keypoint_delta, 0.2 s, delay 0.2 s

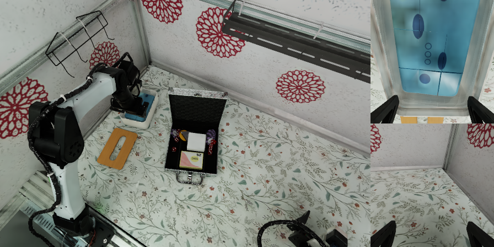R 399 649 9, 73 22 64, 67 -7 -74, 93. L -223 691 439, 2 100 9, 96 0 -26, 92. Camera 764, -1 87 49, 100 1 0

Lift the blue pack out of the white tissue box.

R500500500 L503502507500501498491498500
